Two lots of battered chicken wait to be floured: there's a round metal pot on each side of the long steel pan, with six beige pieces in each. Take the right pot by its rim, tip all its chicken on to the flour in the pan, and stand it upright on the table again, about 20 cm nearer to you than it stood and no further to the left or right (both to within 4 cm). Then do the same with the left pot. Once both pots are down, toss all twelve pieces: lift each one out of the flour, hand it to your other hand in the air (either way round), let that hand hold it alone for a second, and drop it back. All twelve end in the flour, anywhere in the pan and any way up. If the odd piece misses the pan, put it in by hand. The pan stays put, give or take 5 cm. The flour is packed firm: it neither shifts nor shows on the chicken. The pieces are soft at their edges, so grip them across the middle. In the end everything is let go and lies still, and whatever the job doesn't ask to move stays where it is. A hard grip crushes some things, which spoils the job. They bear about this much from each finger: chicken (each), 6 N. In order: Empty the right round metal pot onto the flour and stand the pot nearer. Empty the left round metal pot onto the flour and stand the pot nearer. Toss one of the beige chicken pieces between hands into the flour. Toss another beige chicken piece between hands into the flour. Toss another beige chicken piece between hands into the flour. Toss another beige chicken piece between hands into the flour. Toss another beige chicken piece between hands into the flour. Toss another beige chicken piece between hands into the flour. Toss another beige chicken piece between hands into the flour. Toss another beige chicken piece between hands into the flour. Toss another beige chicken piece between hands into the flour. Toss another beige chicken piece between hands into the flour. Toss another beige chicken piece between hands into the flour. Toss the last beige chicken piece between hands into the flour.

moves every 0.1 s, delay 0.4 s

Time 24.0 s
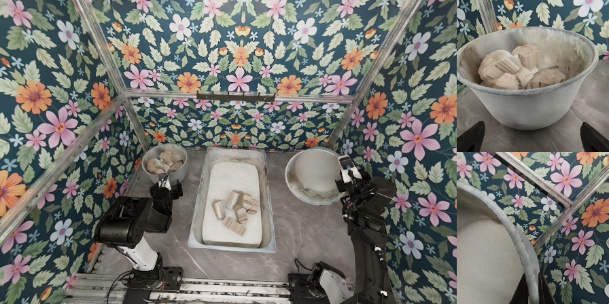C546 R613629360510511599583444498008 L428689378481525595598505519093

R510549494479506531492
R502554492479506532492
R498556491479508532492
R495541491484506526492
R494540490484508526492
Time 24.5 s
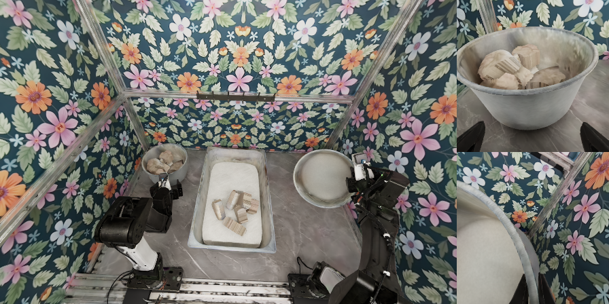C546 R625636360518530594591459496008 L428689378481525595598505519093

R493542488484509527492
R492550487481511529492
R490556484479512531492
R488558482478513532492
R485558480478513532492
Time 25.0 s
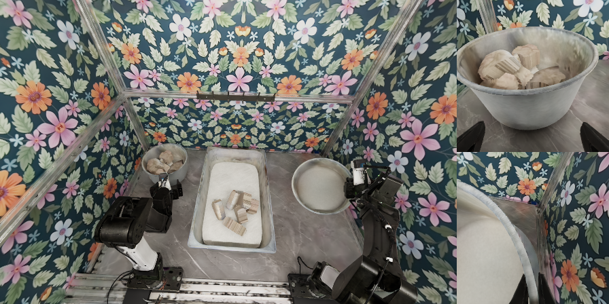C546 R628652358517550585597477494008 L428689378481525595598505519093

R483545482483511527492
R481542481484510526492
R479540481485509526492
R479543481484509526492
R477539481485507525492
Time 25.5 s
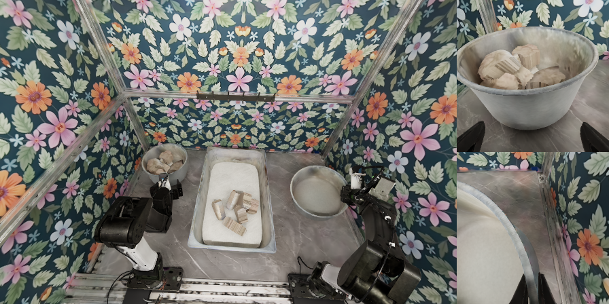C546 R630666356516567573599492485008 L428689378481525595598505519093

R477536482487506522492
R476533483489505520492
R476533483490505520492
R477534484491504519492
R478531486492504519492
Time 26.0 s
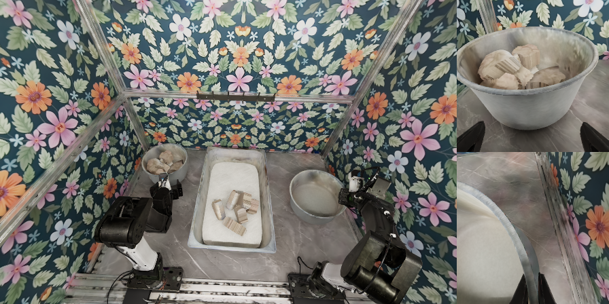C546 R631675354514575564597501477008 L428689378481525595598505519093

R478528487493503518492
R479527488493503517492
R478527488493503517492
R478525488493503517493
R478522487493503517492
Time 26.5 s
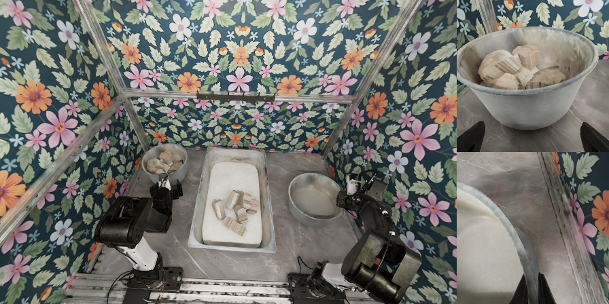C546 R630680353513578561597504475008 L428689378481525595598505519093

R478520487493503517492
R478521487493503517492
R477521487493502517492
R477521486493502517492
R478519487493502516492
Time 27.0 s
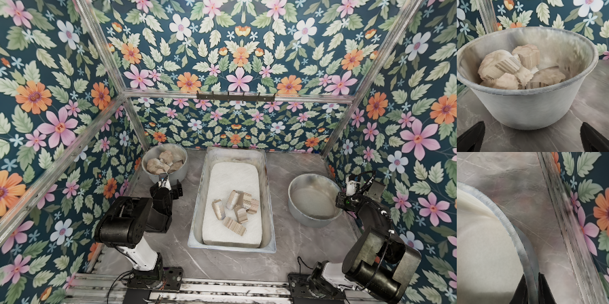C546 R631682353513578562597504475008 L428689378481525595598505519093

R480516488494501514492
R483512490494500511492
R487507492496499508492
R491503495497499505492
R495501497
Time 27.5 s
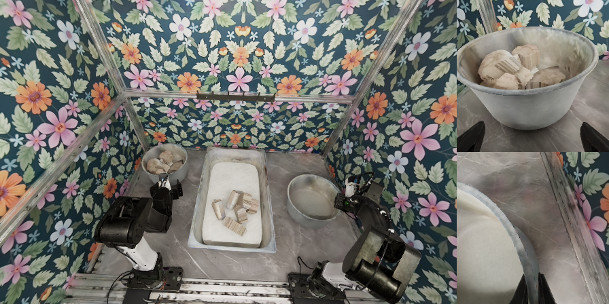C546 R629684352511579560596508472008 L428689378481525595598505519093

R498499499
hold
R501497502
R502497502
R502497502
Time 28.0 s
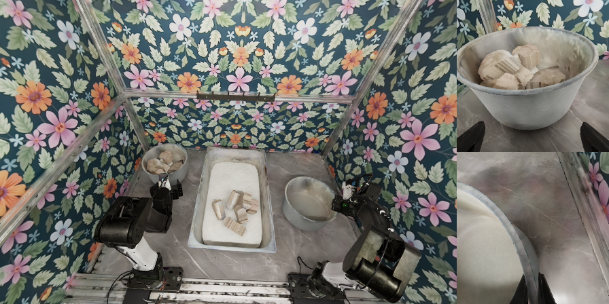C546 R625688350503583556594517471008 L428689378481525595598505519093

R502497502
R502497502
R502497502
R502497502
R502497502
R502498502
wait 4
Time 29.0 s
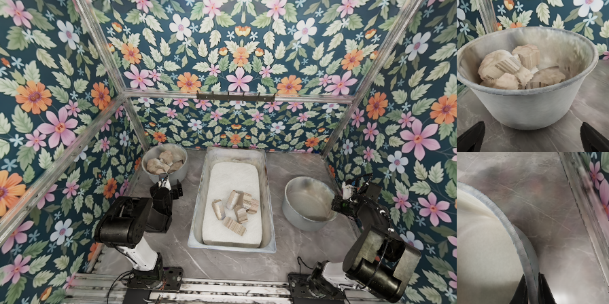C546 R625687350503583556594517471008 L428689378481525595598505519093

R500500500501500500530 L498495497498500499500
R500500500501500500530 L496489494496500498500
R502501499500501499524 L490477489491500495486
R503506494497502498500 L485470486487500492486
R503507492496502498500 L487479488485501492492
R503506492496502498500 L483497496479503490484
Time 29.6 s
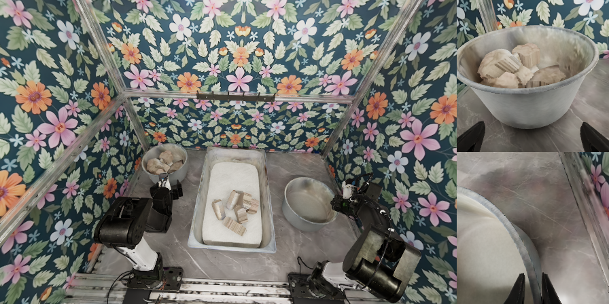C546 R624686351501581558595518473025 L428689378481526594598505519093

R502504491496502498500 L478515502472504488484
R501503492496501499500 L479517504474503489491
R499495489497501499500 L480512509478504489484
R499488486 L481513512479505489484
R499480485 L477512517480505489492
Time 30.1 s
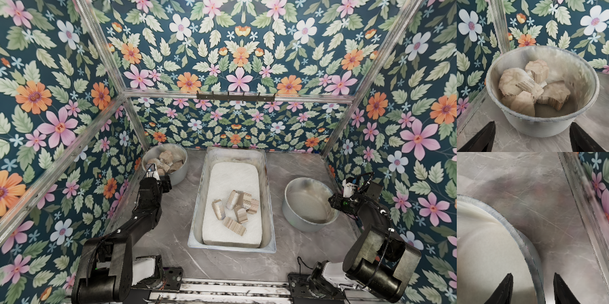C546 R625685352502580560595518473039 L420673377480533592598500521068

R500473484 L472506519481505489495
R500470483 L474503519482505489495
R498471481497499501500 L475503518482505489500
R496482484497498502500 L487506508486505492500
R493490487497497503500 L490508504487505492500
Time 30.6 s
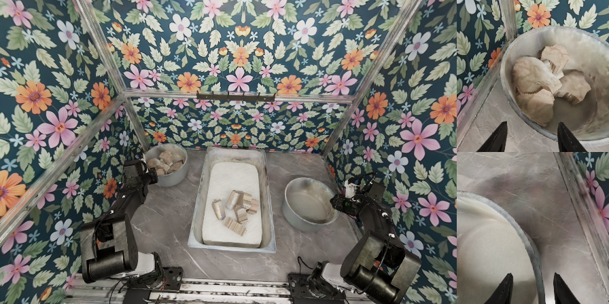C546 R625681349504581559594517471039 L407674384485557581597493523048

R492496490497497503500 L492508502487504493500
R493495492497497503500 L487504508488503493500
R495492494499498502500 L487502507490503494500
R496492495 L491503503491503494500
R496493495 L495505500492503495500
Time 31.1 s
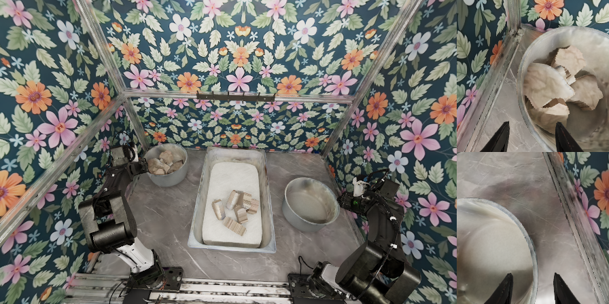C546 R626672344505581558594515470039 L397673392492570571597488522045

R496495497 L499505499494502496500
R497495498 L499504499495502496500
R497496499 L497502500495502497500
R497497499 L494500503496502497500
R497497499 L493500503496502497500
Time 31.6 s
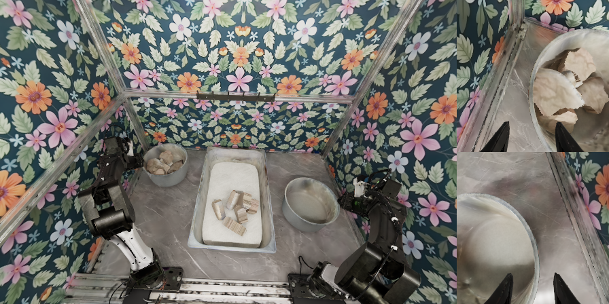C546 R625671343504582557594516470039 L391672396496576565596486523045

R497497499 L495502502496502497500
R498497499 L498503500496502497500
R499498499 L501503498497502497500
L502503498498501498500
L501501498
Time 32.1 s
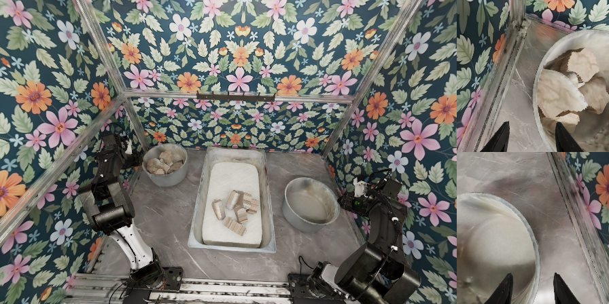C546 R625670343503582557594517470039 L389672398498579561596485523045

L501501499
hold
hold
hold
hold
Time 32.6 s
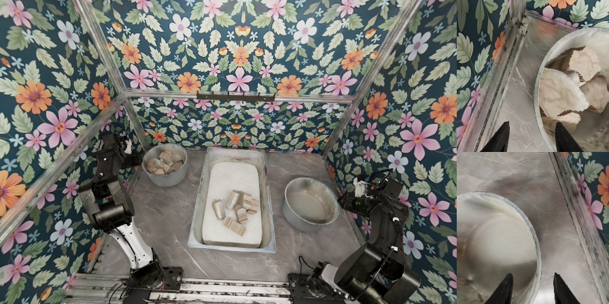C546 R624669342502582557594517472039 L389673398499580560596484523045

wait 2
L501500499500498500500
L502500497500495500500
L506501493499488500500
L510503488499482500500
L512502484499476501500
L513496486501474503500
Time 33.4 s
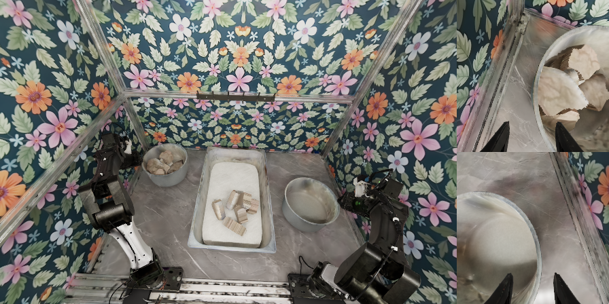C546 R624669342502582557594517472039 L389673397501581559596483522045

L504498496503476504500
L496507504504479504500
L489517510503485504500
L489522512502490503500
L491524513501494502500
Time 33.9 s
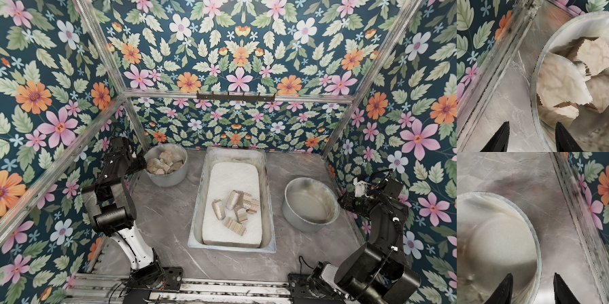C546 R624669342502582557594517472039 L394677393492584554590483541045

L494522510500496502500
L496515509501496502485
L497511508501497503485
L498509508501497503492
L499509508501497503500
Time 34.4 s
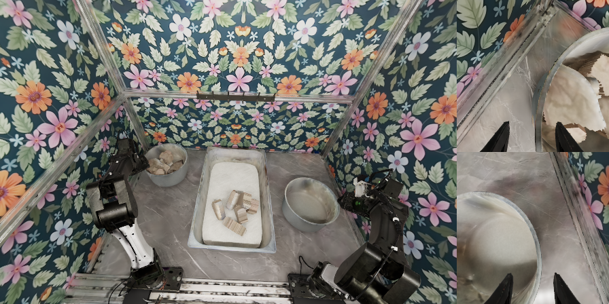C546 R624669342502582557594517472039 L391683397483582554584483551045

L499508508501497502500
L499506507501497502500
L500504507501498502500
L501501507502498503500
L501498507502498503500
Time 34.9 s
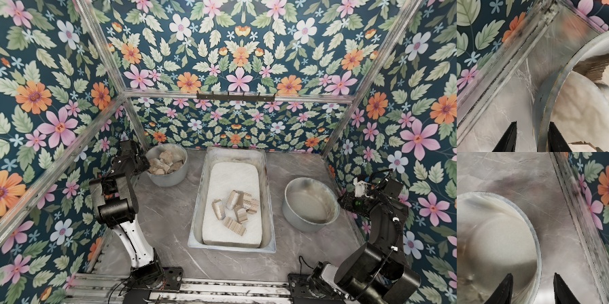C546 R624669342502582557594517472039 L390688400483582554584484552030

L501497506502498503500
L500498504502497502500
L499498504501497502500
L499498504501497502500
L499499503501498503500
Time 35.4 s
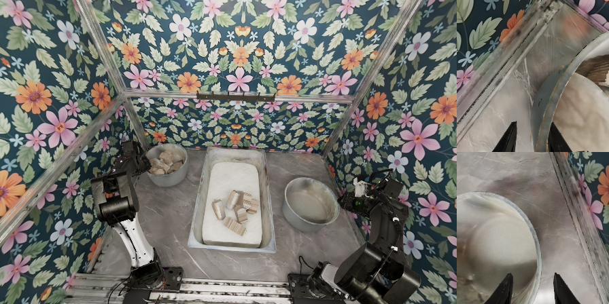C546 R624669342502582557594517472039 L391690401483583554584484552030

L500499502501498502500
hold
hold
L499501499
L500502498
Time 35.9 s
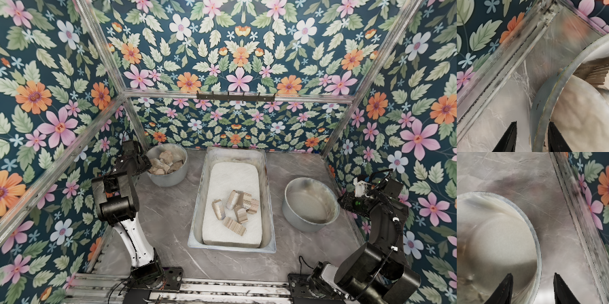C546 R624669342502582557594517472039 L391690402482582554584484553030

L501502498
L501502498
L501502498
L501502498
L501502498
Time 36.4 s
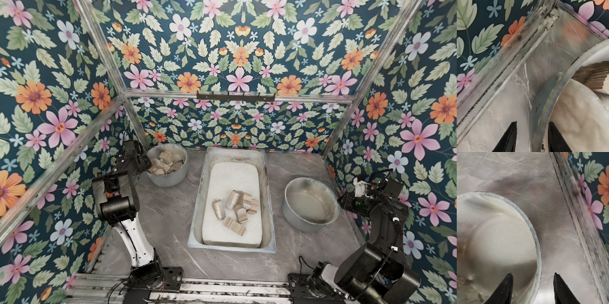C546 R624669342502582557594517472039 L391689402480581555583485554030

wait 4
L500499500500500500469
L500499500500500500469
L499499499500500501489
L496499498499499502492
L496499498499499502492
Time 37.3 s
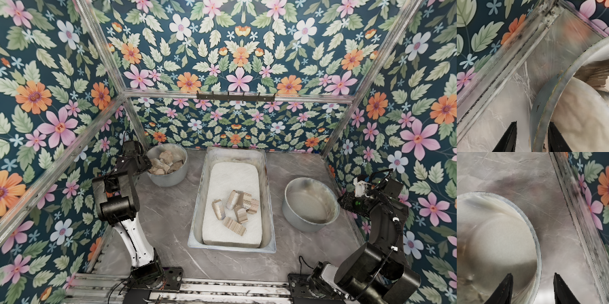C546 R624669342502582557594517472039 L391690402480581554583484554021

L496499498499499502492
L497499499
L497499499
L497491498500500501492
L497483497
L498466495501503499492
L500449492501505498492
L501432490502509498492
L503417490505512498492
L505424497509511498492
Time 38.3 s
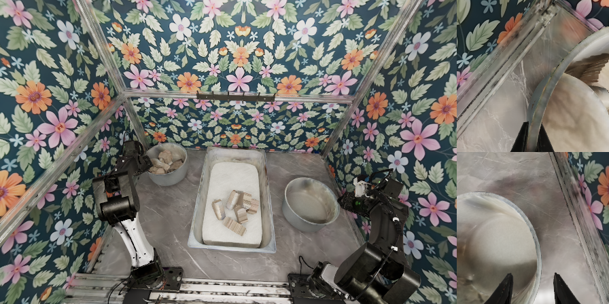C546 R624669342502582557594517472039 L392689402482582555583483553008

L513413504514514497492
L516418515520512497492
L516421522523510496492
L515428527526508496492
L514432529526506495492
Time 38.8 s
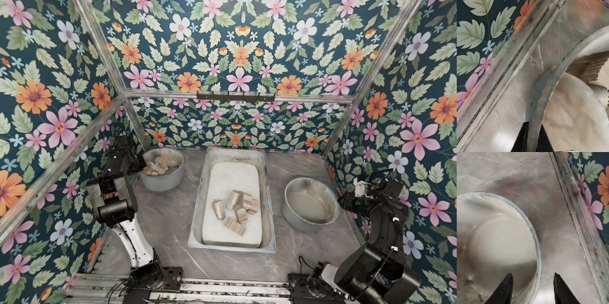C546 R624669342502582557594517472039 L389683393484590540586493551008

L513433530526506495492
L513433530526505495492
L517418525526511494492
L517427521523511494492
L525430513517517493492
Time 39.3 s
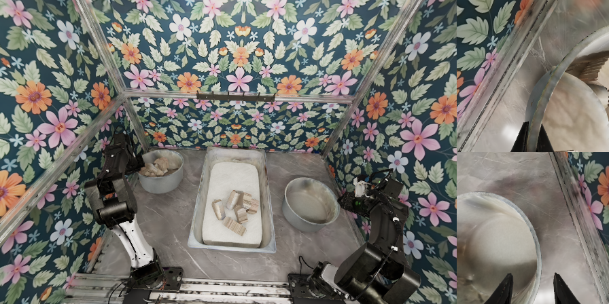C546 R624669342502582557594517472039 L389679390485592537589496546008

L532439504511522492492
L542453498505528491492
L549462495503531491492
L549478497502528490492
L545490499502524490492
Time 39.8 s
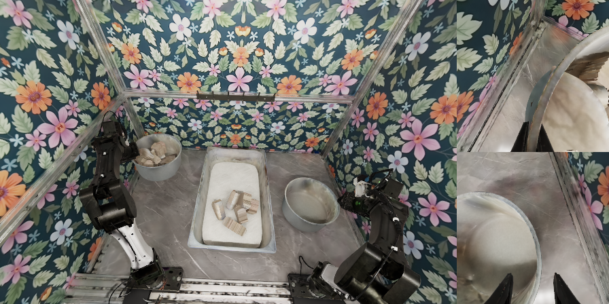C546 R624669342502582557594517472039 L390657395487583554591489539008

L540496502502520490492
L537496505503518490492
L535493506505516490492
L533491508506514489492
L533490508506514489492
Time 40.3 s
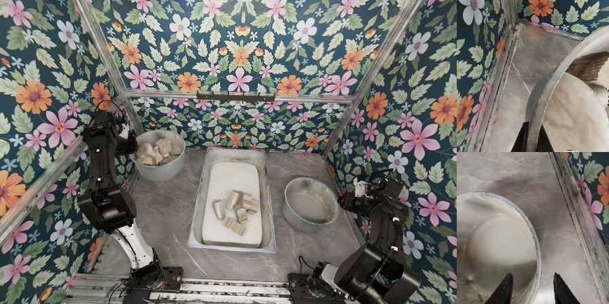C546 R624669342502582557594517472039 L397645391499584554598490517008

L533490507506514489492
L534490507506514489492
L532492507506512488492
L530492507505510488492
L528492506505509488492
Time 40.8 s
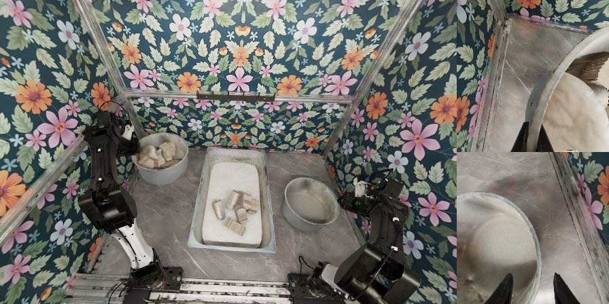C546 R624669342502582557594517472039 L400646390504585552599490509008

L526492506505509489492
L526492507505508489492
L526492507506508488492
L525492507505508488492
L522493506505507489492
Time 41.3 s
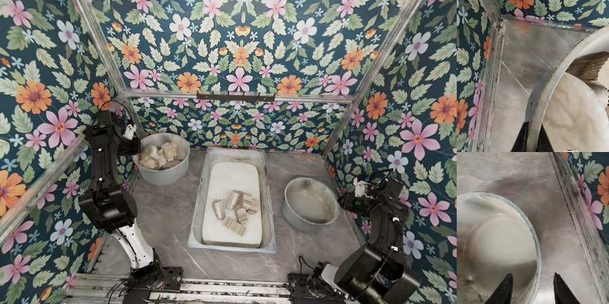C546 R624669342502582557594517472039 L402645390506585552599490504008

L518494504504505491492
L513497503503504493492
L509498502502503494492
L507499501502502496492
L504500501501501497492
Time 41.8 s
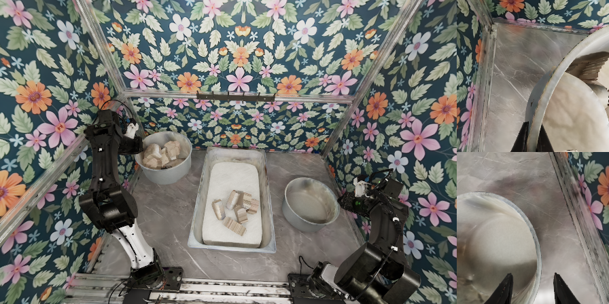C546 R624669342502582557594517472039 L406644390512583554599486500008

hold
hold
L499502500
L499502499
L499502499
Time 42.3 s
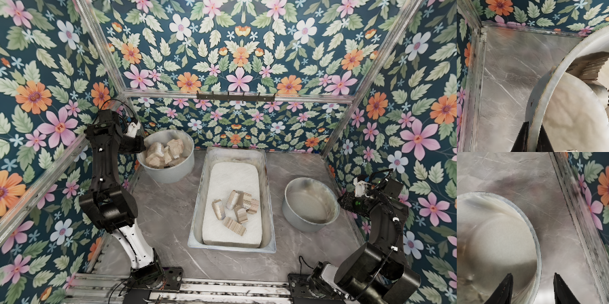C546 R624669342502582557594517472039 L409643391518581555598481496008

L499502499
L505497503503501502492
L512492507506503504492
L522481514512505509492
L531470521517507512492
L534464523522508516492
L530461523524506517492
L524461523525504519492
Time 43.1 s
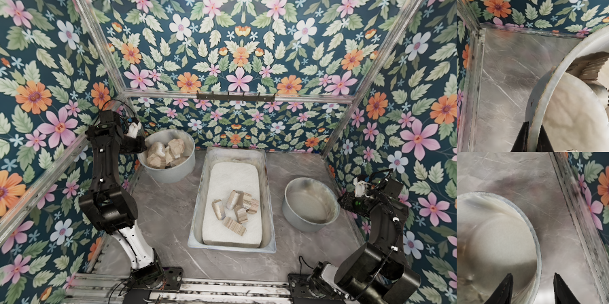C546 R624669342502582557594517472039 L411643392519580557598481494008

L520460524527502520492
L518459525529502522492
L519457525531501522492
L519455524533501522492
L520451523535500522492
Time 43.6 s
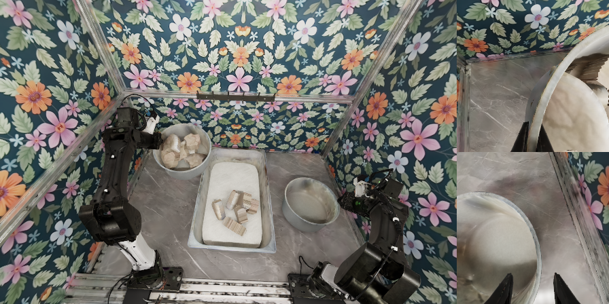C546 R624669342502582557594517472039 L430633394523569569597493475008

L520448522537500522492
L521444522539499521492
L522443522542498520492
L523441520543497519492
L510443519537494515492
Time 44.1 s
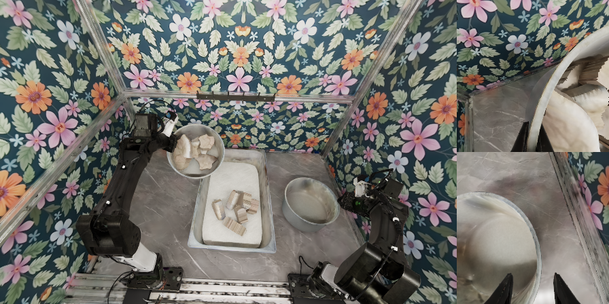C546 R624669342502582557594517472039 L447630395525556579591515460008

L509442518538493513492
L510444517539492513492
L503445516537490510492
L508446514537490510492
L512447512538491510492
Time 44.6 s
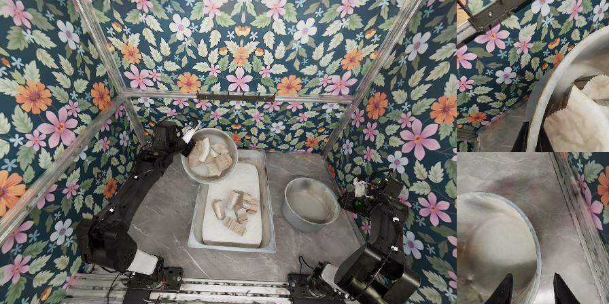C546 R624669342502582557594517472039 L465629395534541585578538451008

L508446512537489508492
L511445512538490507492
L514442512540490506492
L511441513539489504492
L515440515540490503492
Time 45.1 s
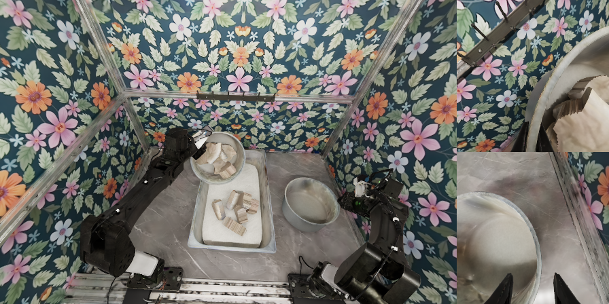C546 R624669342502582557594517472039 L477629394540528587567556452008

L517441517541490503492
L510442517539488501492
L513441516539489501492
L515438515540489501492
L508438515538488499492
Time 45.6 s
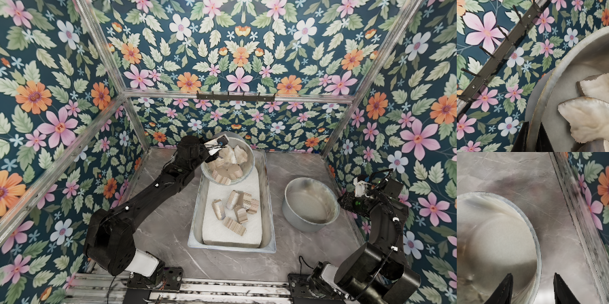C546 R624669342502582557594517472039 L491629392550515585553572456008

L504435513541490499492
L500429511544492499492
L492424510542490496492
L486423508537487493492
L480424508532485490492
